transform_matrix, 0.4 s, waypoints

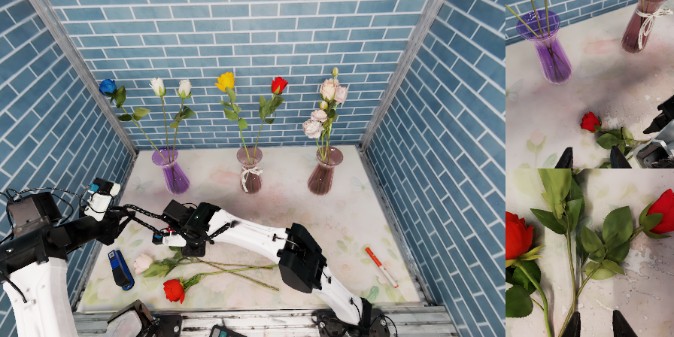R 214 185 112, 6 36 -93, 100 4 8, 24. L 241 321 300, 71 -35 -62, -44 -90 0, 29. Camera -60 -25 846, 63 0 -78, -2 -100 -2
right matrix: -0.070 0.996 0.060 0.214 0.933 0.045 0.356 0.185 0.352 0.081 -0.932 0.112; gripper: 0.024
left matrix: 0.550 -0.445 0.707 0.241 -0.275 -0.896 -0.350 0.321 0.788 -0.002 -0.615 0.300; gripper: 0.029

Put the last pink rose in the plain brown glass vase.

right matrix: -0.107 0.994 -0.024 0.194 0.959 0.109 0.262 0.182 0.263 0.005 -0.965 0.086; gripper: 0.023
left matrix: 0.551 -0.446 0.705 0.241 -0.275 -0.895 -0.351 0.321 0.788 0.000 -0.616 0.300; gripper: 0.028
